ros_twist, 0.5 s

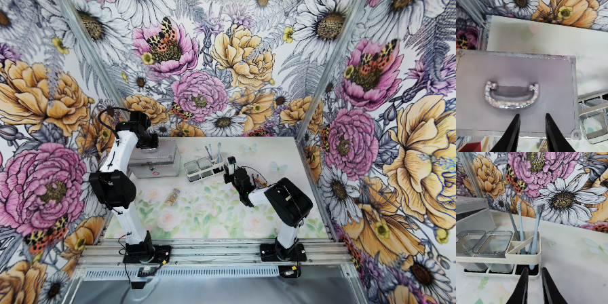R 393 -54 147, 89 42 -21, 42 -91 -2, 19. L 471 336 232, 46 2 -89, 11 -99 3, 33. Camera -149 -51 902, 65 -1 -76, -1 -100 0

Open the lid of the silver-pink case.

right_twist: {linear: {x: -0.040, y: -0.070, z: -0.017}, angular: {x: -0.16, y: 0.29, z: 0.04}}
right_gripper: {position: 0.018}
left_twist: {linear: {x: -0.082, y: -0.002, z: 0.012}, angular: {x: -0.08, y: -0.41, z: 0.13}}
left_gripper: {position: 0.034}
